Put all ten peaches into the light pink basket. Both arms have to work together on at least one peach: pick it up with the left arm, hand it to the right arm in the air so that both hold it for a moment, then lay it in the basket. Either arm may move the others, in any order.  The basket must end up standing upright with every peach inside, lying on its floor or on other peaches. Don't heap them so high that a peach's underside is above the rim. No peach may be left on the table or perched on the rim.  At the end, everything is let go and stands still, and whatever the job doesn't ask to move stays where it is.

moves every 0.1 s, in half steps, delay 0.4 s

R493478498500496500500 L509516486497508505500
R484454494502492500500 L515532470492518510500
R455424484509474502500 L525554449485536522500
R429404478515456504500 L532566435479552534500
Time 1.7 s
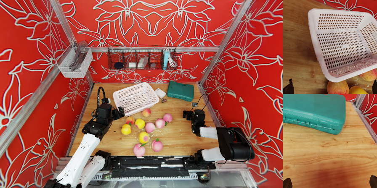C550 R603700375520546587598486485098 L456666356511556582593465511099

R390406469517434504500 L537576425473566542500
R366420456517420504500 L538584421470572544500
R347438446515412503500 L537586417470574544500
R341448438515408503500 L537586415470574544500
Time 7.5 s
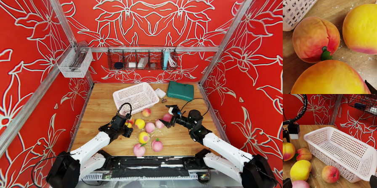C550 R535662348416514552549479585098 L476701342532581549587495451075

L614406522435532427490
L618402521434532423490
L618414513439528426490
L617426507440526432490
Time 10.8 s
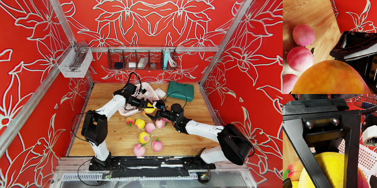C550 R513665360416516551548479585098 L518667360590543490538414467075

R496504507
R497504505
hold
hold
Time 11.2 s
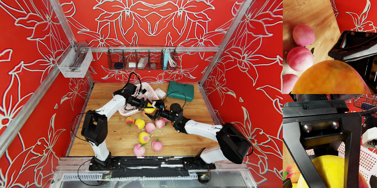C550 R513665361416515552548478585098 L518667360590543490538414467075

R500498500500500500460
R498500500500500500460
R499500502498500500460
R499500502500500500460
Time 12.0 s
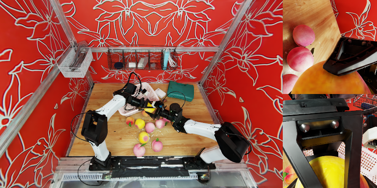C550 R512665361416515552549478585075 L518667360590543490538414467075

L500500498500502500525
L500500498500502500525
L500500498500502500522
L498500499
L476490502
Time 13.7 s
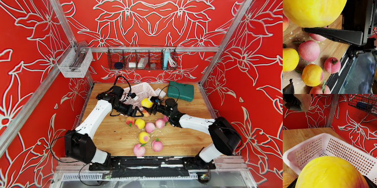C550 R507663373420517557554480582075 L496664340575566498555435449098

R496650618442564463490 L508580515529470534500
R503658598449554467490 L499554529519470518500
R508664584458544471490 L493538529511476512500
R514660565468528477490 L491524523506482509500
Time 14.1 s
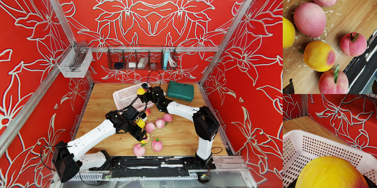C550 R499668400441535573574488566075 L500682321547588507567469432098

R517648553477518481490 L491522514504486507500
R518620539484510485490 L492524510502490508500
R517590537489506490490 L492524508499492506500
R518562531495504495490 L491522504499494506500
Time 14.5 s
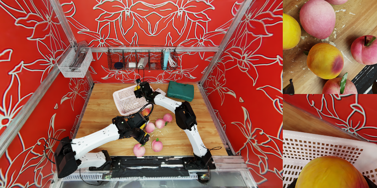C550 R494686419463554576587490549075 L502688322539590519574481435098

R514548523495504497490 L494514501499496504500
R512538514495502495490 L497506503
R508528508
R511526502495500495490
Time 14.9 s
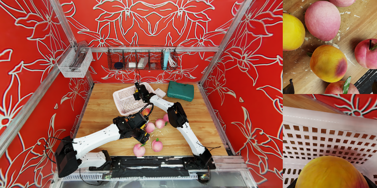C550 R493704425470561573588489546075 L501689323537590521576483438098

R512526499495500495490
R512526499495500495490
R512526499495500495490
R512526499495500495490
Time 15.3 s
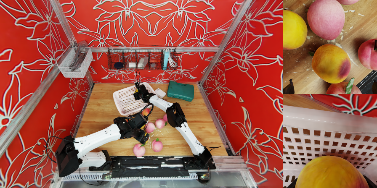C550 R493706427470560574589489545075 L501691324536591522578484439098

R512526499495500495490
R507524496495500495490
R503518495
R501510496
R499506496
R500504498
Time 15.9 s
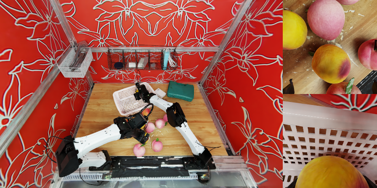C550 R495707428471561574589489544075 L501691324536591522578484439098

R500504498
R500504498
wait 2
R500502498500500500514 L504518499
R500500498500500500514 L509538502
R500500498500500500513 L514552505
R500498498 L518554508
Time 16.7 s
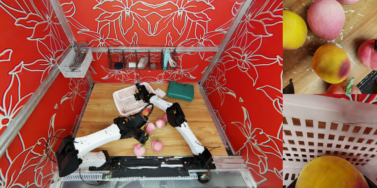C550 R495709428472562573589488544075 L501691324536591522578484439098

R503474485 L526548512505500495500
R506452474 L530544513506500492500
R519404450503498503500 L530536515506498490500
R526344438508496508500 L529530516506498490500
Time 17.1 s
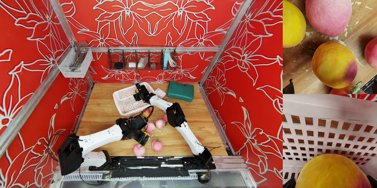C550 R495709427472563573589488545088 L500698323533592520578486439098

R536304419516490517500 L527522516506496490500
R538276412523484525500 L524518515504498493500
R548284402525480529500 L521516511504498493500
R554300400526478531500 L519514510503498495500
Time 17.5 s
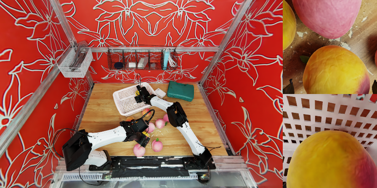C550 R500712422475568569588487545088 L502707323532593519577486438098

R568328397525476529500 L514508507503498495500
R580346396524476529500 L512500505
R592360397523476527500 L509496504503496495500
R595364393523476527500 L507496504
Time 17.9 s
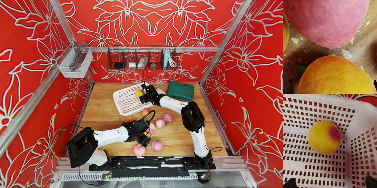C550 R509689405467565568586491550088 L504711325534592520577485438098

R594370387523474527500 L505496503
R595378382523474525500 L505496503
R597390376520472524500 L503498503
R598406369515470521500
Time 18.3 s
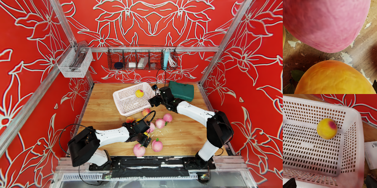C550 R525673387455558568581496558088 L505712325535592521577485438098

R597418363512468518500
R593426358508466517500
R580438361505466513500
R566450365500466510500
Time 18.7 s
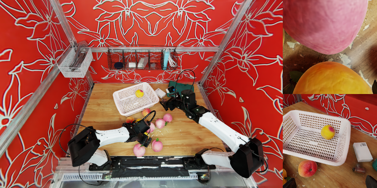C550 R544655371443544569577500564088 L506712325535591521578484439098

R540456383500468508500
R525456397502472508500
R497470420501474506500
R483480440501478506500
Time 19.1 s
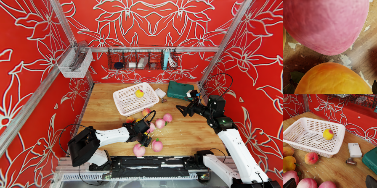C550 R564643354436535568573501568088 L506712325535591522578484439098

R478486458503482505500
R482484469505488503500
R486482475507492502500
R489480478509494502500
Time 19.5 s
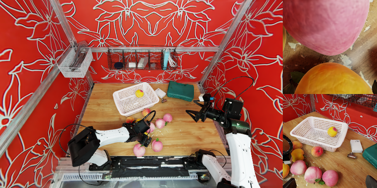C550 R571639344431535563568503573088 L506712325535591522578484439098

R492482483507496502500
R495484489506496501500
R497492497
hold
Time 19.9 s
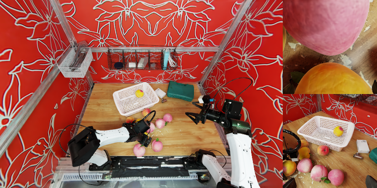C550 R570639342427535559565505576088 L506712325535591522578484439098

R500504502
R502504501
R503504503
R500504502
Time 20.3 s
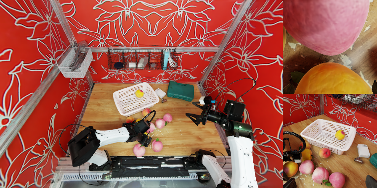C550 R568636339426532559563502578088 L506712325535591522578484439098

R500504502
R502504501
R503504503
R500504502
R500504502
R500504502
R500504502
R500504502
R502504501
R502504501
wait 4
L500498500500502500460
L500498500500502500460
L500498500500500500460
L501496498500502500460
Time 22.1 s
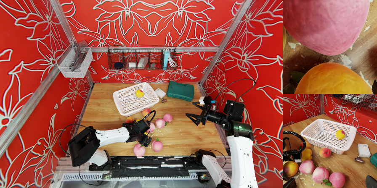C550 R568637339426532559563502578088 L506712325535591522578484439098

L500470500500502500460
L499444504500500500460
L499400521
L498370535
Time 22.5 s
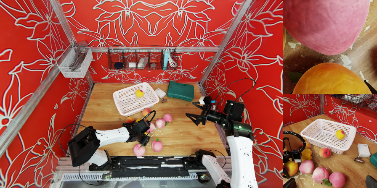C550 R568637339426532559563502578088 L505712325535591522578484439074

L479360567504496499490
L458370582
L442398602499498506490
L439420615498500507490
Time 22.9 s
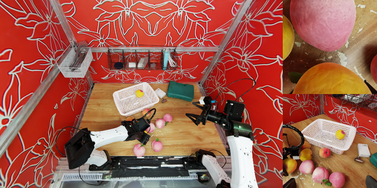C550 R568637339426532559563502578088 L505702327535591523578484440074

L440454626496504507490
L444472633496506507490
L448480640497508503490
L451482648500508500490
